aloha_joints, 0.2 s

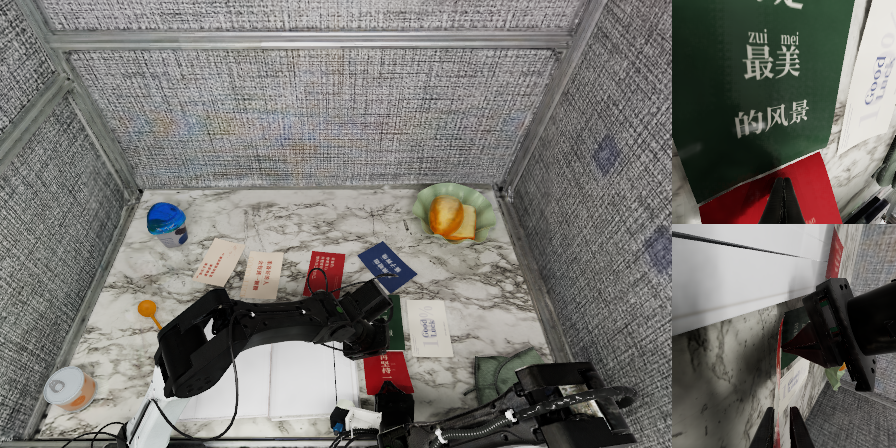R joints 98 74 28 -54 55 11, 120 -155 76, 83 2 -55, 55 2 83, 11. L joints -59 125 85 -22 13 -64, 223 -154 21, 3 -51 -86, 0 -86 51, 0. Camera -124 -53 888, 64 0 -77, 0 -100 0
[-1.035, 2.181, 1.483, -0.388, 0.235, -1.114, 0.00, 1.715, 1.291, 0.493, -0.936, 0.957, 0.189, 0.12]

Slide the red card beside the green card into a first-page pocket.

[-1.037, 2.170, 1.502, -0.446, 0.254, -1.106, 0.00, 1.716, 1.292, 0.489, -0.953, 0.983, 0.215, 0.00]
